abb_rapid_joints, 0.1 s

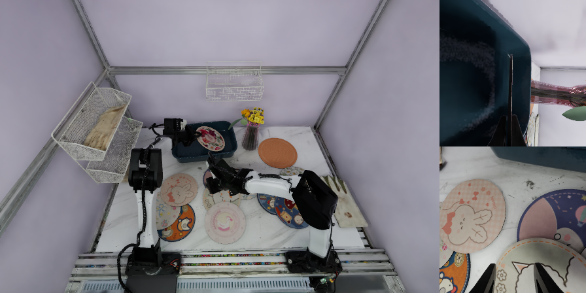R joints 53 111 74 -15 2 26, 304 88 87, 40 46 -79, 49 -84 -24, 40. L joints -3 134 100 -4 45 -48, 583 153 112, 52 -74 -44, 7 -47 88, 3. Camera -131 58 877, 64 -1 -77, -2 -100 0
T_ROB_R: MoveAbsJ [52.6,110.7,74.3,-15.4,2.0,26.3], vmax, fine, tool0;
T_ROB_R: g_MoveTo 40.3;
T_ROB_L: MoveAbsJ [-3.2,134.2,99.7,-4.3,44.8,-48.2], vmax, fine, tool0;
T_ROB_L: g_MoveTo 2.5;

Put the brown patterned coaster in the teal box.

T_ROB_R: g_MoveTo 39.6;
T_ROB_L: MoveAbsJ [-3.3,138.0,98.0,2.7,44.9,-47.6], vmax, fine, tool0;
T_ROB_L: g_MoveTo 17.5;
